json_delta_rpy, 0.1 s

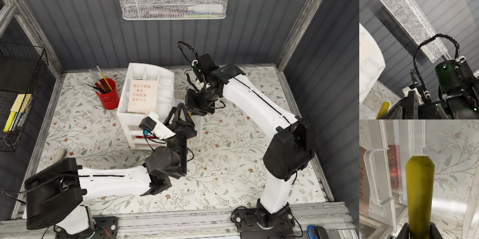R 349 -65 187, 14 40 -91, -12 -90 -42, 18. L 277 -18 309, 99 -7 15, -16 -62 77, 36. Camera -94 -2 851, 53 -3 -85, -5 -100 0

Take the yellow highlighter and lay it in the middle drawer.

{"right": {"position": {"x": 0.8, "y": 2.2, "z": -9.1}, "rotation": {"roll": -0.5, "pitch": 0.7, "yaw": 0.2}, "grip": 0.00}, "left": {"position": {"x": 5.8, "y": 8.4, "z": 9.5}, "rotation": {"roll": 1.4, "pitch": -0.2, "yaw": -0.2}}}
